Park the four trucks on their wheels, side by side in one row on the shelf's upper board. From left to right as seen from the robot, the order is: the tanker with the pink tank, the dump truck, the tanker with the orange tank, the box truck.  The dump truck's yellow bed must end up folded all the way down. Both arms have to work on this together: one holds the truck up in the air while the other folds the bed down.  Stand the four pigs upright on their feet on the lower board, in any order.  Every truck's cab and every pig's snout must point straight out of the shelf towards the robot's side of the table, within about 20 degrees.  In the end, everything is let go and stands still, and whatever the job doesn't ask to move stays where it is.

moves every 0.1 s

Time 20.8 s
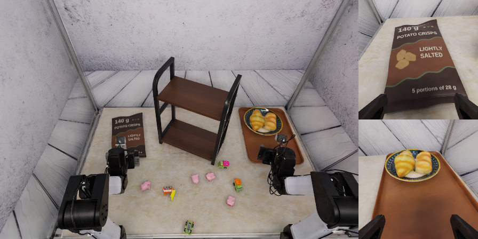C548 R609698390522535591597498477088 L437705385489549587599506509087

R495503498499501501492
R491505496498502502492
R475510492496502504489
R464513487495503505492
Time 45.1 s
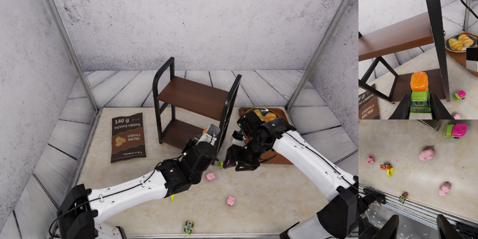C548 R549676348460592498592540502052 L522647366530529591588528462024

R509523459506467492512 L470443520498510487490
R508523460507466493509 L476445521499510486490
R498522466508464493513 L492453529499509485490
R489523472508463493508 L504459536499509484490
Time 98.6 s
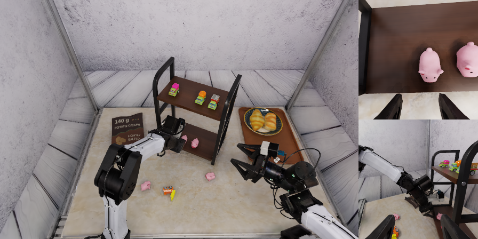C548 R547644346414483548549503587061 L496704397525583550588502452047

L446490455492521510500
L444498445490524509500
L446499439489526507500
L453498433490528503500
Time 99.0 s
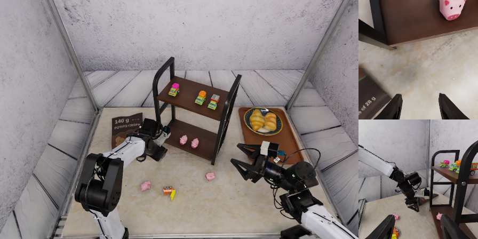C548 R547644346414483548549503587061 L475705383523590536579504439047

L458497429491529500500
L467497425492528497500
L473498423493528494500
L483497429495524493500
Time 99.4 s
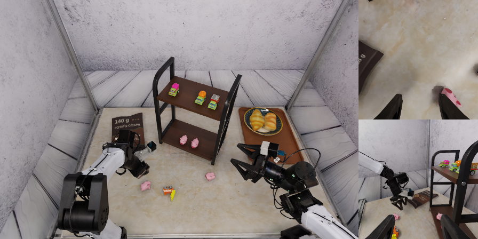C548 R547644346414483548549503587061 L459707363529593523566498425047

L490496436496521491500
L498495453498515492500
L501495467499510493500
L506494479500507494500
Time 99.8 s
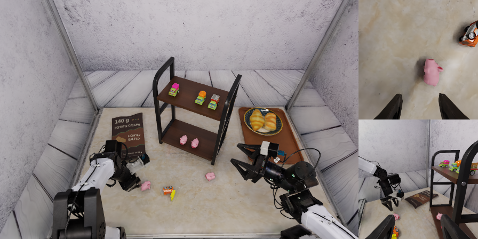C548 R547644346414483548549503587061 L455707351535592518558494419047

L507493487500506495500
L508493491500505496500
L508493492500504496500
L507493493500503496500
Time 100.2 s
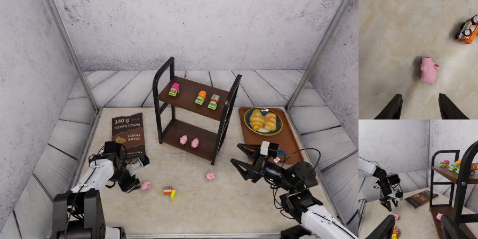C548 R547644346414483548549503587061 L455707350536592517556493417047

L507493493500503496500
L506494494500502496500
L504496495
L502498497
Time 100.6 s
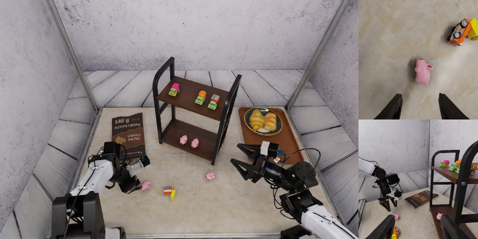C548 R547644346414483548549503587061 L457706348539591516554492416047

hold
hold
hold
hold
R497500502505500497500 L501504504502499501500
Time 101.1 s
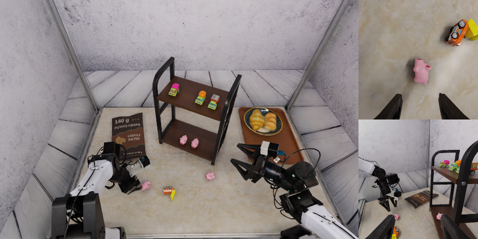C548 R547644346414483548549503587061 L457706348540590516554491416047

R493501504510500494500 L502508508503497501500
R484504507518499489500 L506517511504497501500
R475505510526498485500 L509523514504496501500
R463508511534495481495 L512527513503498501500
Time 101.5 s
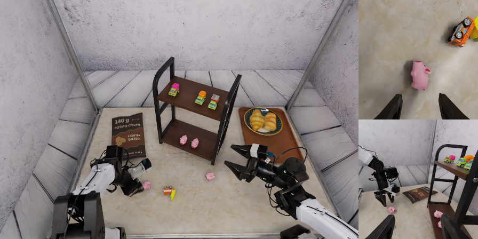C548 R542652349411490544545490589061 L459711348540590517555491417047

R456508512542494480495 L512528512
R451511510546493481494 L508521510501498501500
R450515508548493482500 L505515508501499502500
R449521504548492484500 L502508508
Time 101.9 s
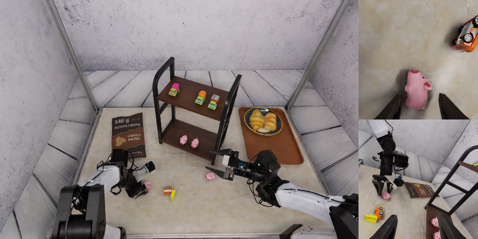C548 R525665351404499530526454585054 L462717348541590516555490417047

R449523501548491485500 L501506506
R450528496548490487500 L500506504
R451532493547489489500 L500506504
R454535489544488491500 L499505503499499502492
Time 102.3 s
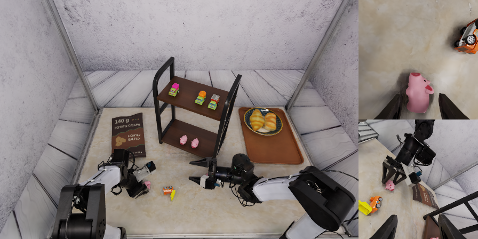C548 R509682347402508515503423564054 L462718349540590517555491417046

R457537486541488492500 L499504503499499502492
R465530486535489495500 L499502502500499501473
R471525487529491497500 L500500503500500501478
R480515492521494499500 L500499501500500500488
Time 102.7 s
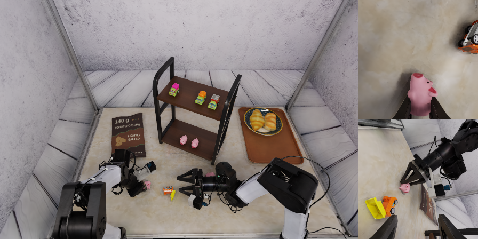C548 R499698341401516505488410541054 L462719349539591517556491418019

R485507496514496501500
R490498500509498502500 L500496498499500500500
R493494503507500503500 L500492496498500500500
R494493503505500503500 L503484493496501499500
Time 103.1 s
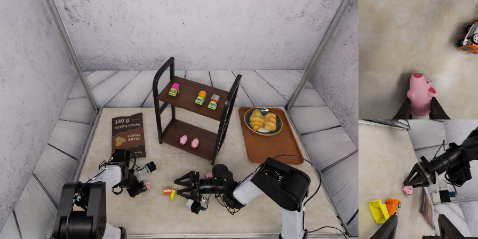C548 R498700340401516503486407534054 L462718349539591516556490418018

R495494503504500503500 L505475491495503499500
R495495502503500502500 L514467488493507498500
R495495502503500502500 L522463484490512496500
R496496502 L532465477486517495500
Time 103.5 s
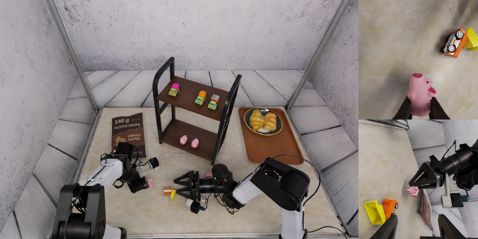C548 R497699340401515503487406532054 L466709349540591509550486414018

R497497501 L539468472483521494500
L539476470482521494500
L534481471483520495500
L524486478488514496500
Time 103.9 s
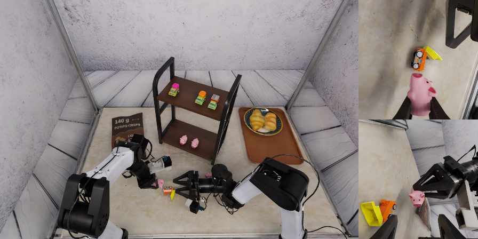C548 R496699340401514504488406531054 L478703344542590489531474408018

L517488485492510496500
L509491489494506497500
L505493492496503497500
L503495492496502497500
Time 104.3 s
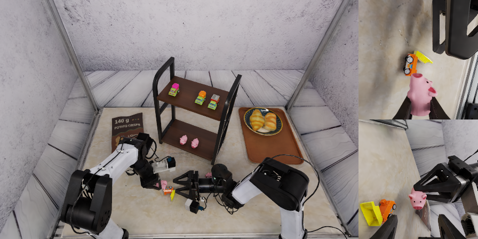C548 R496699340401514504488406531054 L480701343542589484526471408018

L503495493497502497500
L503495493497502497500
L503495494497502497500
L503496495498502497500
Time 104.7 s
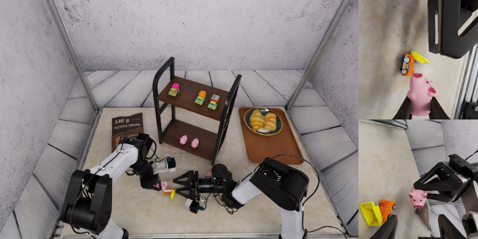C548 R496699340401514504488406531054 L480701342543588482525469408018

L502497497
L501498498
hold
hold
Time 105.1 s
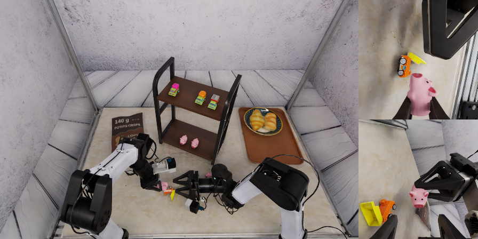C548 R496699340401514504488406531054 L481700341544587480523467408018

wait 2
R497499502502501501500
R494498503505502502500
R486500503507502503500
R481503503508502503500
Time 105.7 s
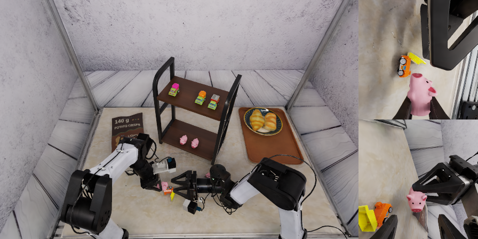C548 R493698340401512504489404528054 L481700341544587480523467408018

R478505503505502502500
R478504503503502501500
R484501503
R490501503501501500500
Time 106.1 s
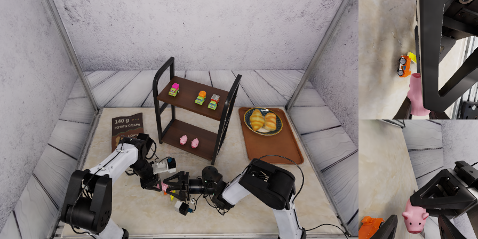C548 R486698340401510505492403524054 L481700341544587480523467408018

R497504502
R499507502
R500508501499500498493
R500508501499500498493
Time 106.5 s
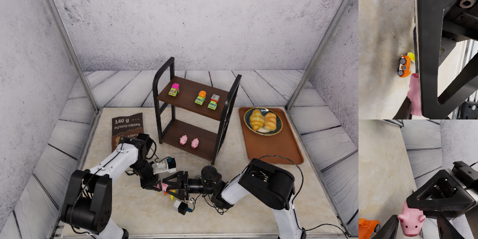C548 R485698341401509505492403523050 L481700341544587480523467408018

R501508501499500499492
R501507501499500499495
R501506501499500499472
R501501501500501500474
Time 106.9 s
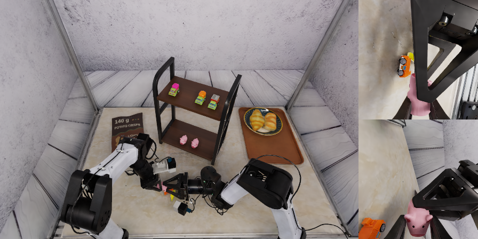C548 R485700341401511505491403524027 L481700341544587480523468408018

R501499501500501500487
R501499501500501500495
R501499500500500500495 L500501501500499501526
R501499500500500500495 L500501501500499501526
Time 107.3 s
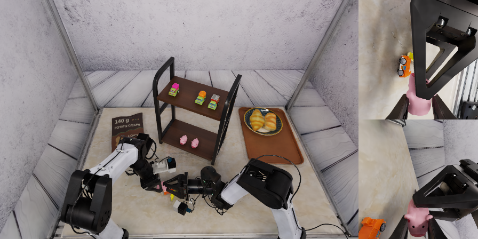C548 R485700341401511506491403524024 L481700341544587480523467408036

R501499500500500500505 L500500500500500501514
L499500500
L498498499499500501500
R500500500 L497496498
R500502503497502499500 L494489499497499501500
